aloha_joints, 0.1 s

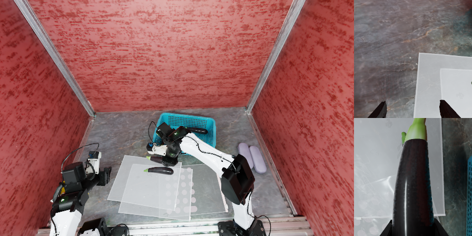R joints 44 113 101 -66 -13 -30, 282 19 142, 1 29 -96, 97 -24 -6, 37. L joints 12 41 32 -33 13 10, 251 317 155, 75 -6 -66, -8 -100 0, 56. Camera -62 -28 881, 64 -1 -77, -4 -100 -1
[0.209, 0.715, 0.551, -0.574, 0.222, 0.182, 0.61, 0.763, 1.972, 1.767, -1.146, -0.228, -0.530, 0.40]

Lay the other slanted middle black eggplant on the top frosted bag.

[0.209, 0.715, 0.551, -0.574, 0.222, 0.182, 0.61, 0.926, 1.855, 1.637, -1.070, -0.236, -0.534, 0.00]
